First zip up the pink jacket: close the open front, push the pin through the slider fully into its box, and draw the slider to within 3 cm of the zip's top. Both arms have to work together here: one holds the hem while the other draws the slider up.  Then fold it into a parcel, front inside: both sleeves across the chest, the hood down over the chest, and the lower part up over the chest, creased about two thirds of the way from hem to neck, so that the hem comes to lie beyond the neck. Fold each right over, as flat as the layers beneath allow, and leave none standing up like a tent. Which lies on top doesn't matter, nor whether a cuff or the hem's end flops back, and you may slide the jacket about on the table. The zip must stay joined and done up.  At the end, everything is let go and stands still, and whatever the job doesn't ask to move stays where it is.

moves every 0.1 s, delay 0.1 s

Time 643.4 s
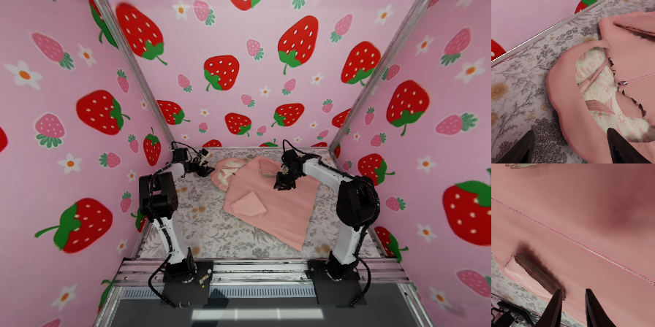C551 R551681356464593502592536488025 L450678395559558555569498428073

R544500517514493488500
R545500517514493488500
R544499517514493488500
R545500516514493488500
R545500517514493488500
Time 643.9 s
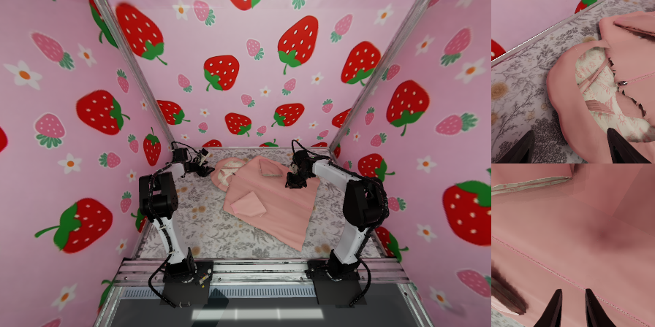C551 R568685361476596512597525495025 L450678395559558555569498428073

R544499518514493488500
R544499519515493488500
R544499519515493487500
R544498519515493487500
R544497521515493487500
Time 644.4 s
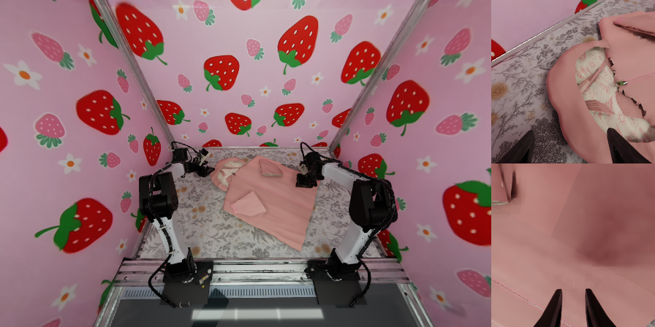C551 R585689366486597522599514502025 L450678395559558555569498428073

R545497522515493487500
R545496522515493487500
R530500518512494490500
R516505515509495492500
R505509512506496495500
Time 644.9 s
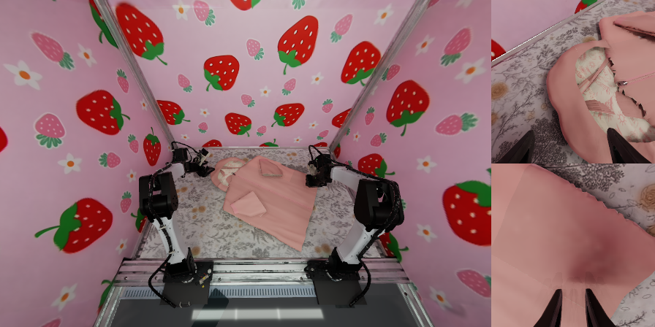C551 R598692370494595532600504507025 L450678395559558555569498428073

R501514510505497496500
R500519508503498497500
R500524506501498497500
R498518508501498498500
R497513507501498498500
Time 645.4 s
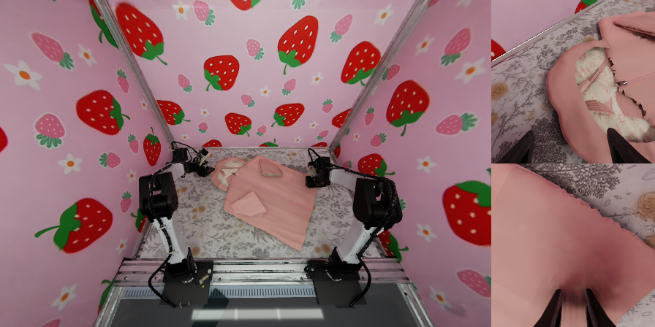C551 R598697372495594534600502507025 L450678395559558555569498428073

R493507514
R489507520
R483507531
R480508537
R484508525
